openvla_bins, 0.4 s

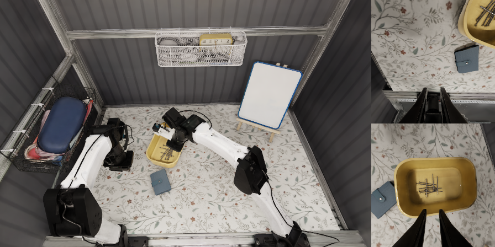R -57 90 903, -31 33 89, 39 -81 44, 23. L -250 187 808, 3 64 77, 100 -2 -2, 23. Camera 890, -2 -62 -78

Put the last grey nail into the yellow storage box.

128 128 127 128 128 128 70 128 128 128 128 128 128 70
